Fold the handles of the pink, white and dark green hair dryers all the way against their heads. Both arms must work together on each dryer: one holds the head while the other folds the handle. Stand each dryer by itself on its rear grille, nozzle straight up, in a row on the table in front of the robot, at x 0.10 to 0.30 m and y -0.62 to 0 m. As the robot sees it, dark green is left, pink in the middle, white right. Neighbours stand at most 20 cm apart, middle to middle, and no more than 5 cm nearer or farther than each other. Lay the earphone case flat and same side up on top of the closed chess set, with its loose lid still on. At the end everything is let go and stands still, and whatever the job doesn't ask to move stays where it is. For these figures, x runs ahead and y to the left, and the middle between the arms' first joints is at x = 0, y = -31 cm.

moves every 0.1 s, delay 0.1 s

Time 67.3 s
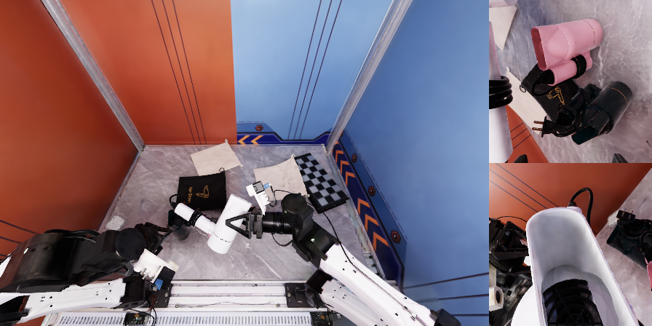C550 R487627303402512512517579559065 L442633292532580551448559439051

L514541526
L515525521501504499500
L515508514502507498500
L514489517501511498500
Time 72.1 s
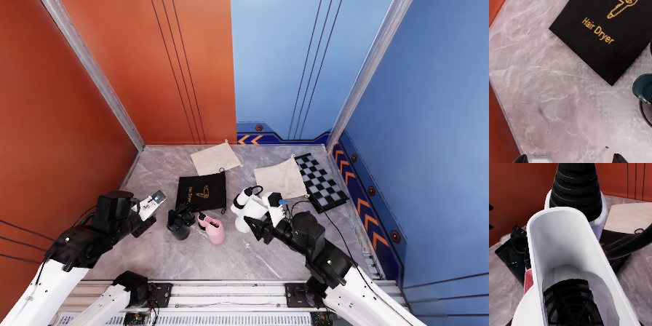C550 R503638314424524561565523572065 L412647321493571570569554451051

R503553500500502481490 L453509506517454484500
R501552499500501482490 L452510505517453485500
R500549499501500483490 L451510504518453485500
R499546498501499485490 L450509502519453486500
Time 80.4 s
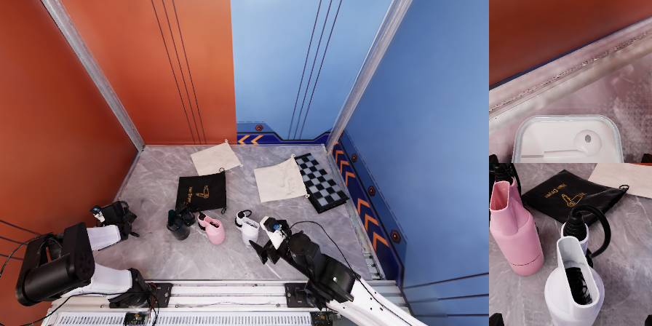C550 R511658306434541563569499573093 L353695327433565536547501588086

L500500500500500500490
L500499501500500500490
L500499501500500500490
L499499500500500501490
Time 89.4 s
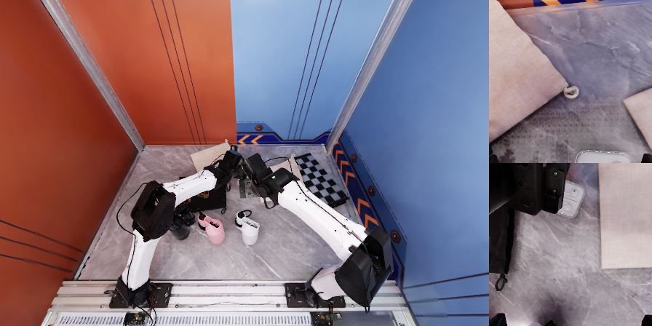C550 R506653349490585551599505511089 L483676394516565574598496482087

R475536552491524496500 L432491522495485488500
R478538548493521496500 L441486519495487487500
R481539543495519495500 L445482520496488487500
R489534530496516495500 L454481517497491489500
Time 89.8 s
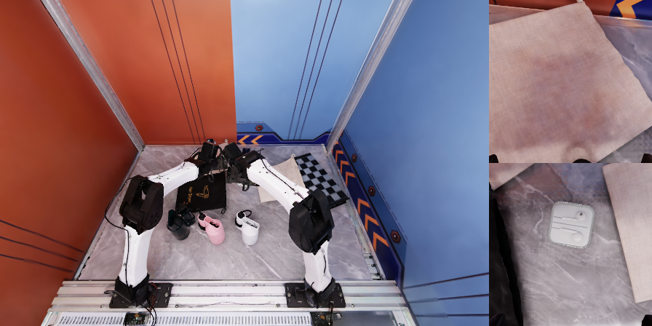C550 R495666367502590544599504489089 L459678404509568572599486500087

R494528522497513495500 L463480516498493490500
R502517510498509495500 L482486507498496493500
R505508504499505495500 L496493500497499495500
R507504499499503495500 L503498495497500497500
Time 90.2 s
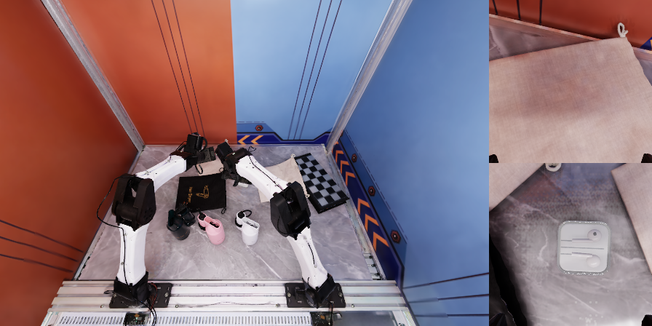C550 R491674375507591541597502478089 L446673411507568573597479510087

R506503500499502496500 L503500495497501498500
R505503500499501496500 L502500496
R505503500499501496500 L502499496
R504503500499501497500 L502498497
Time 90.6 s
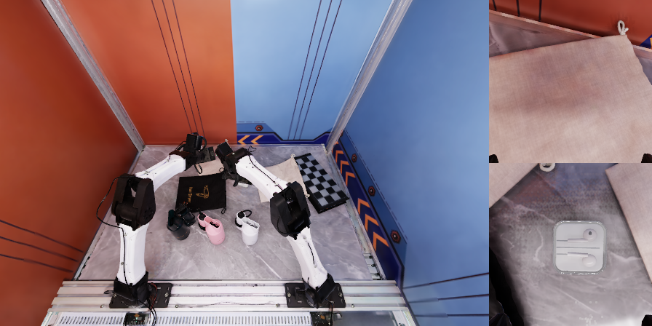C550 R491673374509591541597501476089 L446674410509569572597478510087

R504505500499501497500 L502497498
R502504499 L500496500
R501502500 L500495500
L500496501
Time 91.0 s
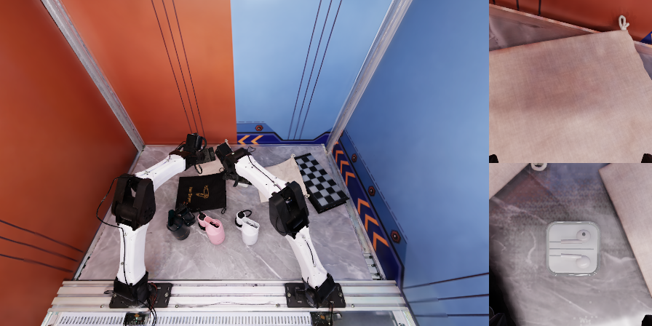C550 R493675374512591540597498475089 L446674409509570571597477510087

R499498501 L500496500
L500496500
L500497500
L500497500
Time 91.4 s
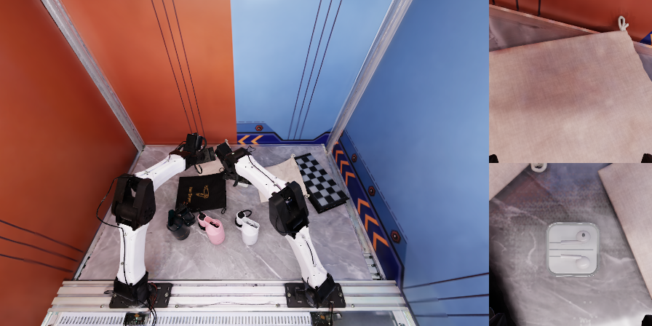C550 R492674375512591540597498475089 L446674409509570571597477510087

L500497500
L500497500
L500497500
L500497500
L500497500
L500497500
L500497500
L500497500
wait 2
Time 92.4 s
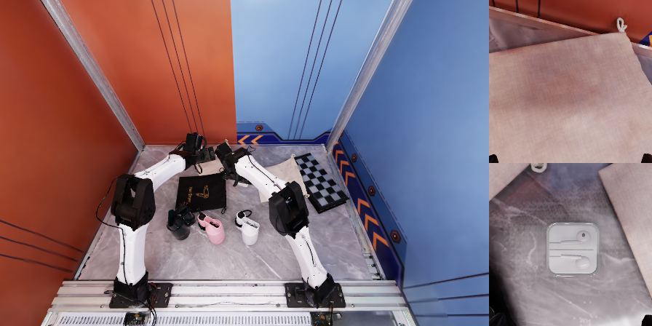C550 R492674375512591540597498475089 L446673409509570571597477510087

hold
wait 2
R502512508
R503524517
R504538524
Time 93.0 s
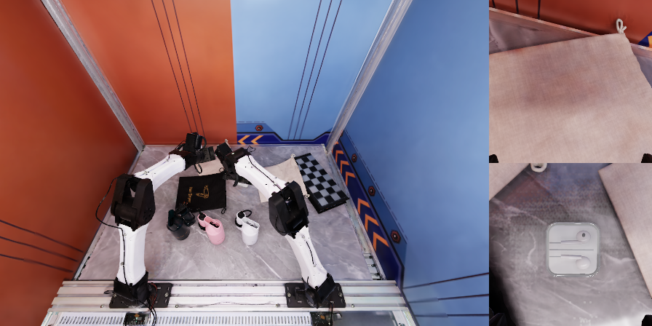C550 R492676375513591540597498475089 L446673410509570571597477510087

R506546529
R506539527
R503533522
R500524515501498502500
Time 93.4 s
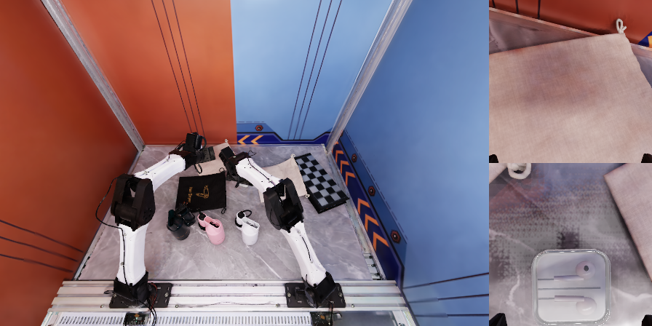C550 R495689382515591539596496473089 L446673410509570571597477510087

R498519510501498502500
R499514506
R500511505
R501510503
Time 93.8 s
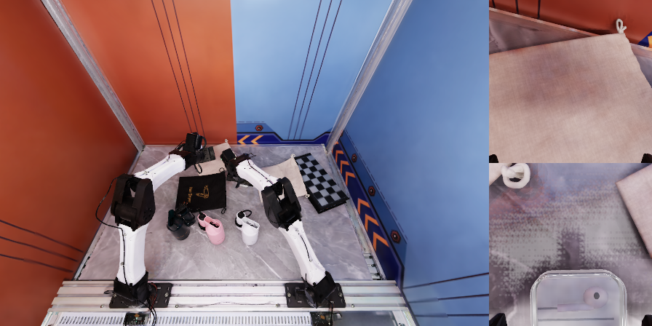C550 R494693385514590541596498472089 L446673410509570571597477510087

R502510502498498501500
R502510501498497500500
R502509500498497500500
R501507500498498501500
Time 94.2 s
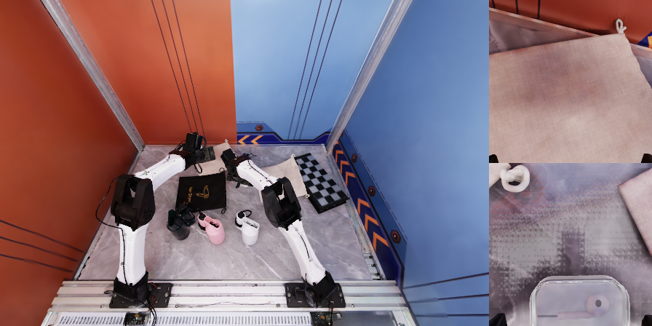C550 R495694386514590541596498473089 L446673410509570571597477510087

R501506500
R501506500
R501506500
R500505499
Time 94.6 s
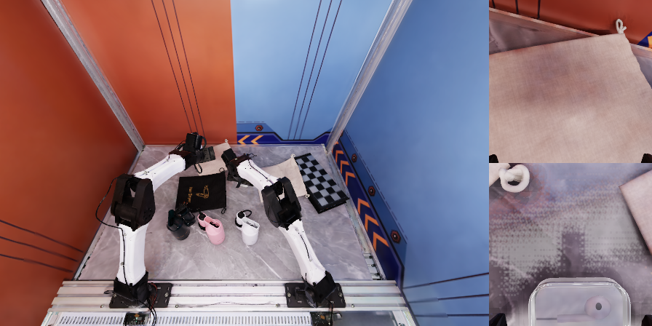C550 R495695386513591540596498473089 L446673410509570571597477510087

R500503499
R499502499
hold
hold
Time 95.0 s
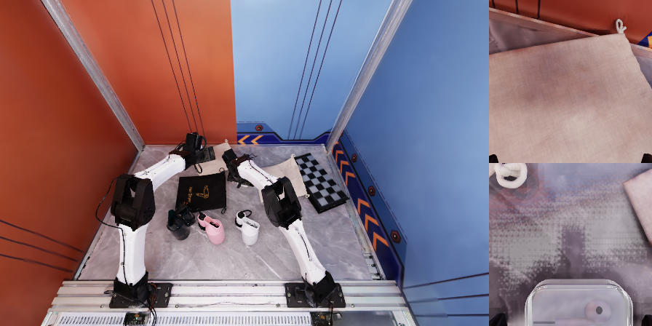C550 R495696386512591540597499474089 L446673410509570571597477510087

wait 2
R500500500500500500495
R500500500500500499495
R500500500500500499490
R500499500500500500490
R500498500501500500490
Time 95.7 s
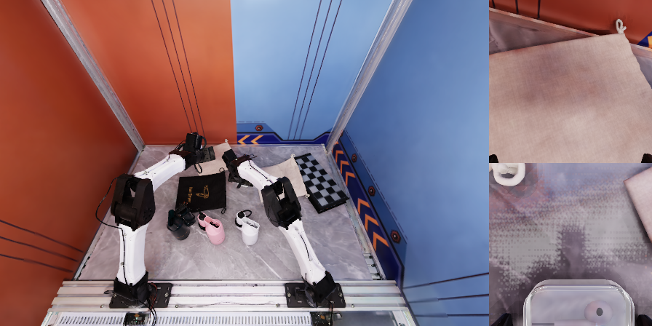C550 R495696386512591539597498474079 L446673410509570571597477510087

R500497500501500500490
R500497500501500500490
R499496501501500500490
R499496501501500500490
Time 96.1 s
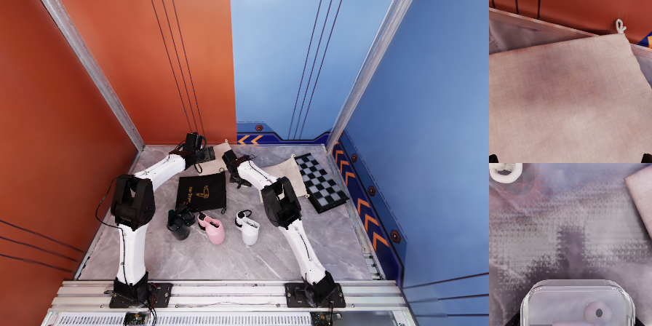C550 R495697386512591539597498474064 L446673410509570571597477510087

R500496501501500500490
R500496501501500500490
R500496501501500500490
R500496501501500500495
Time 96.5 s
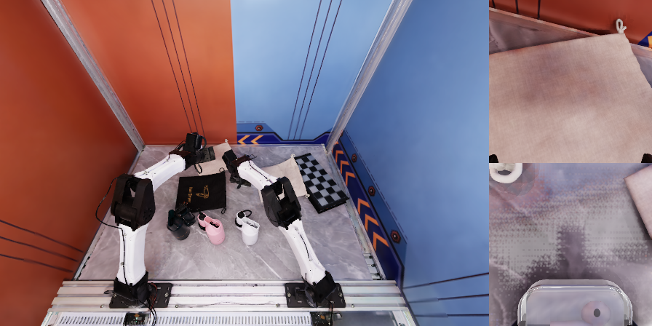C550 R495697386512591539597498474058 L446673410509570571597477510087

R500496501501500500495
R500496501501500500495
R500496501501500500505
R500496501
R500497501
R500483501
R500470501
R510453499500503500500
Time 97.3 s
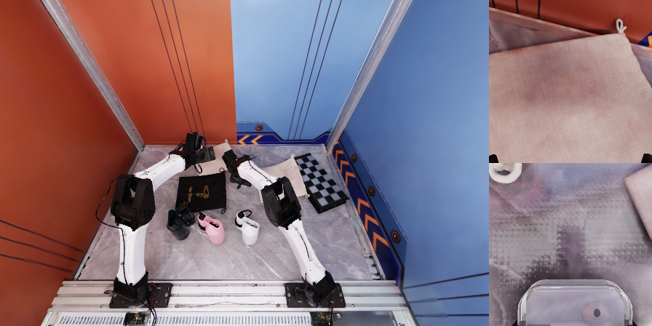C550 R495696386513591539597498474058 L446673410509570571597477510087

R520441497499505500500
R544444491497511499500
R566448488496518498500
R581456486496523499500
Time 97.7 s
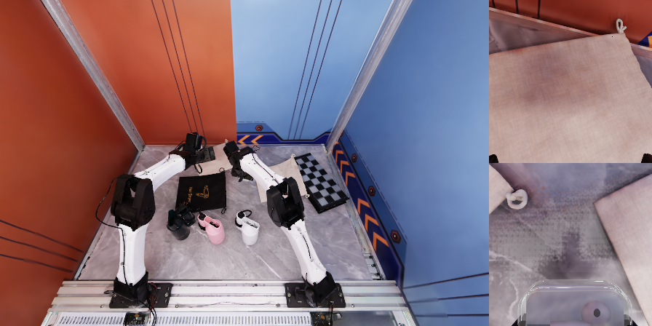C550 R500682386514591539596498470058 L446673410509570571597477510087

R586464484496525499500
R583473481496525499500
R579475481497525500500
R577478482499525501500
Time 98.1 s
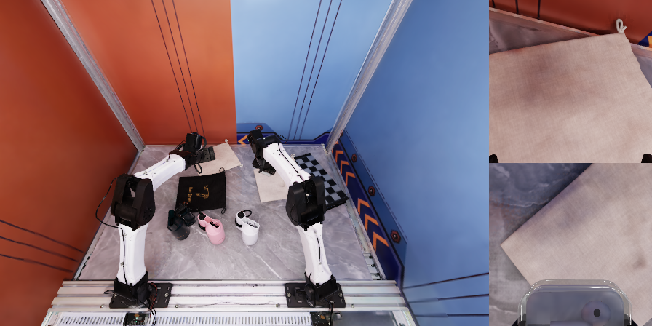C550 R527669384523592533585497448058 L446673410509570571597477510087

R577478483500526502500
R579483484501527501500
R578487486502527501500
R578497488501526500500
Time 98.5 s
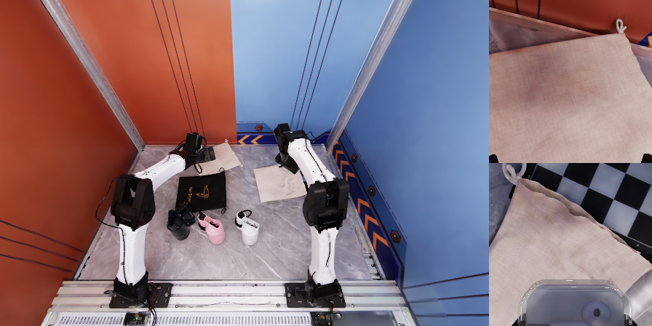C550 R553663382530591527569499427058 L446673410509570571597477510087

R578505491502526500500
R573520498501523499500
R568532504500521499500
R549545510500515499500
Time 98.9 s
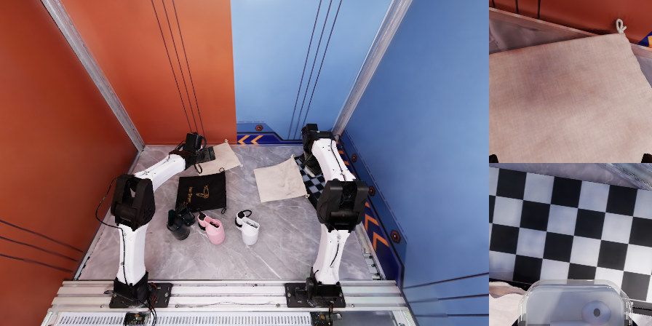C550 R579664379537591519548500412058 L446673410509570571597477510087

R532559513498510499500
R515557510498505500500
R504548508
R502534506
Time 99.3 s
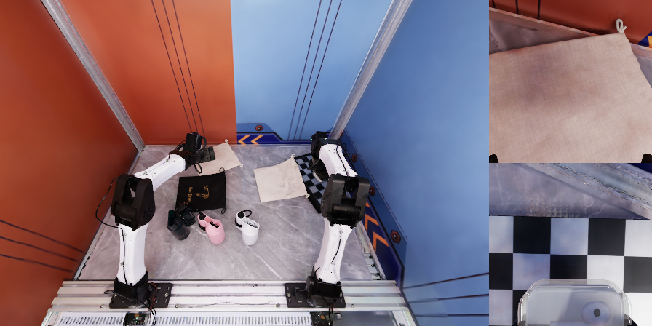C550 R590678381539591514539497408058 L446673410509570571597477510087

R501526506
R501521505
R500519502
R500517500
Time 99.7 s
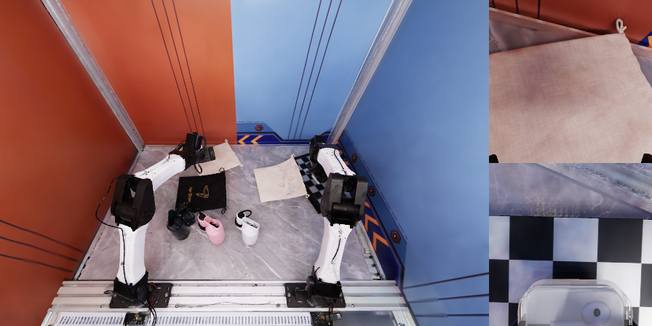C550 R591682382540590516539499408058 L446673410509570571597477510087

R500517499498502500500
R500516499498502500500
R501515498497502501500
R500515498497502501500
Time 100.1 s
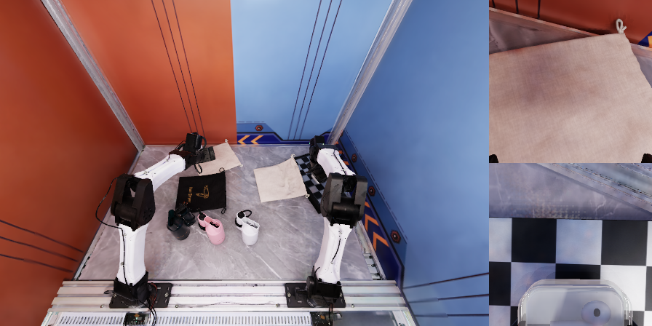C550 R591683383540590517539500408058 L446673410509570571597477510087

R500514498497502501500
R500512498497502501500
R500507498
hold
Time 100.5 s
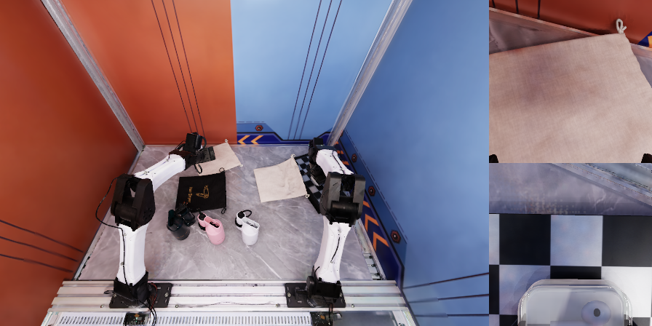C550 R591686382540591514538498407058 L446673410509570571597477510087

R500498500
R500498500
R500498500
R500498501
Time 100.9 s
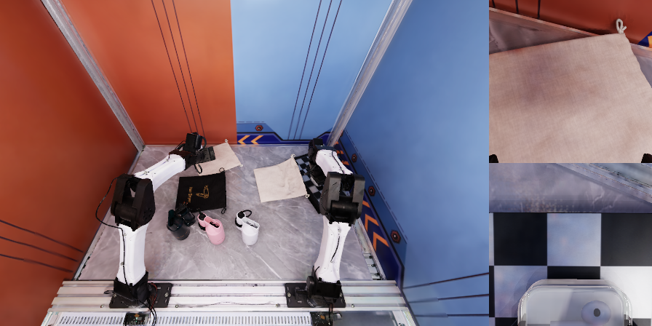C550 R591687382539591513537497407058 L446673410509570571597477510087

R500498501
hold
hold
hold
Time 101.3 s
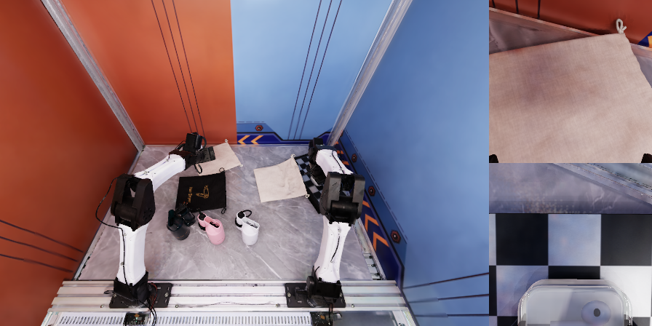C550 R591686382539591513537498407058 L446673410509570571597477510087

R500500500501500500531
R500500500501500500531
R500500500500500500519
hold
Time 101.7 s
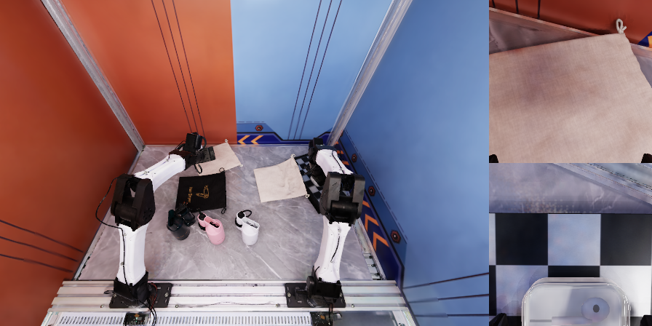C550 R591686382539591513537498407087 L446673410509570571597477510087

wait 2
R500491500
R500481500
R500466500
R500456499
R499451496
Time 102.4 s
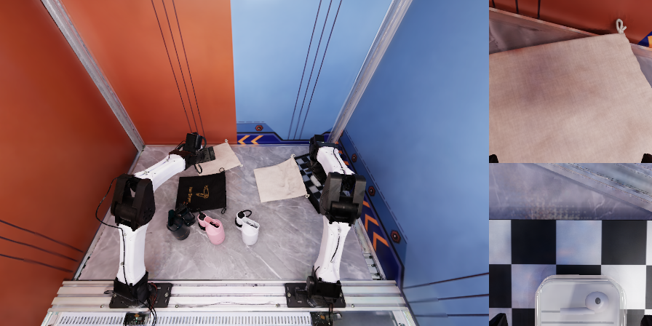C550 R591680384540591515537499407088 L446673410509570571597477510087

R499452491
R498465489496500500500
R498478488495500500500
R498494488493500501500
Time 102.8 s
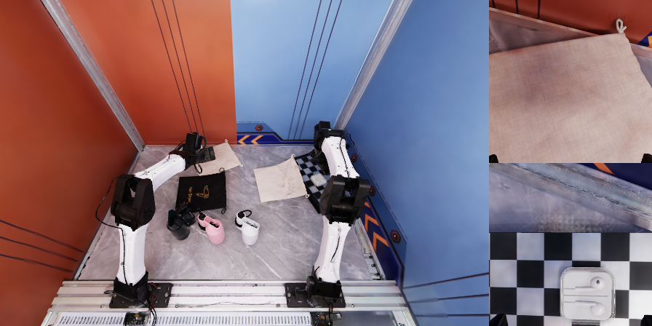C550 R591664385540590519537503407088 L446673410509570571597477510087

R499501490494500501500
R500505493495500500500
R499506494496500500500
R500505496497500500500
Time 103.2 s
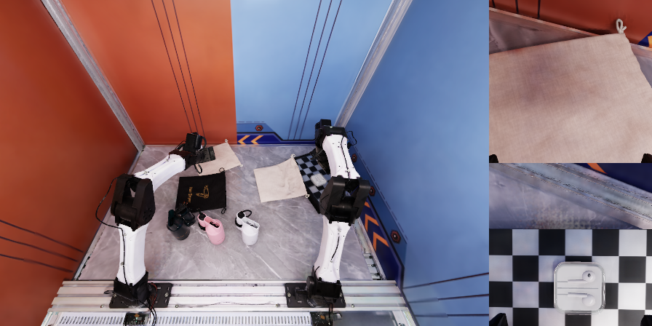C550 R591662384540590516537500407088 L446673410509570571597477510087

R500505496
R500505497
R500504498
R500503498
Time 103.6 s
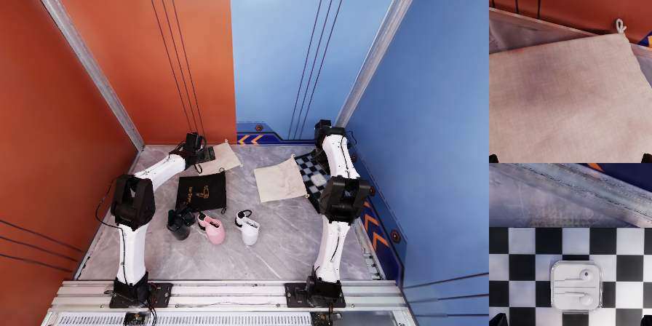C550 R591663383540591515537499407088 L446673410509570571597477510087

R500502499
hold
hold
hold
hold
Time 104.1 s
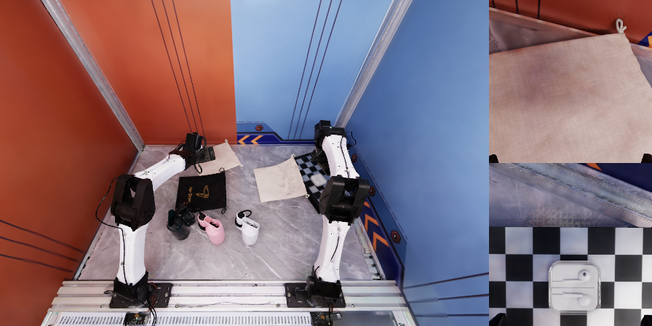C550 R591664383540591514537498407088 L446673410509570571597477510087

hold
hold
hold
hold
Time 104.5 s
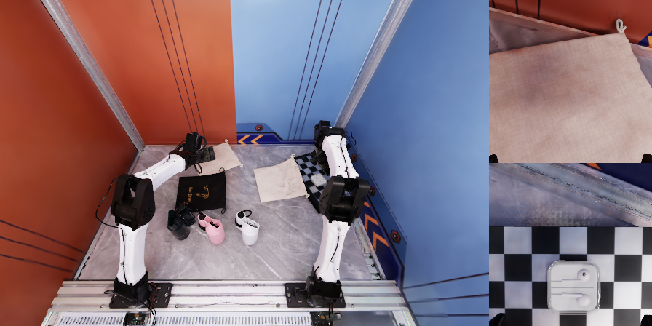C550 R591664383540591514537498407088 L446673410509570571597477510087

hold
hold
hold
hold
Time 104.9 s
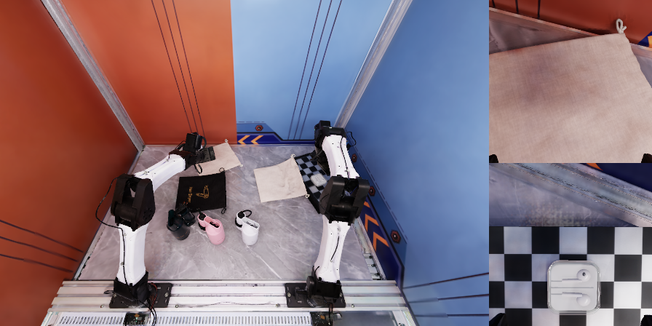C550 R591664383540591514537498407088 L446673410509570571597477510087

done
